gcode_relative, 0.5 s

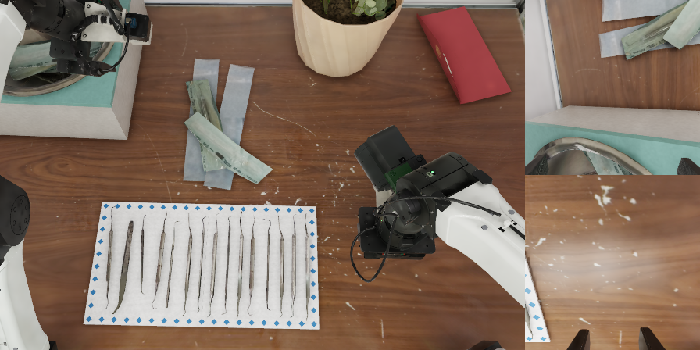R 205 -198 88, -1 1 -100, -3 -100 0, 35. L 504 221 211, 36 -35 -87, -89 14 -43, 89. Camera -2 -1 850, 40 -1 -92, -1 -100 1

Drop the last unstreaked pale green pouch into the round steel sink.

T1 G91 G1 X0.0 Y0.0 Z0.0 A0.0 B0.0 C0.0 S35.6
T2 G91 G1 X-25.0 Y-59.9 Z-22.6 A6.9 B4.1 C-7.7 S91.2
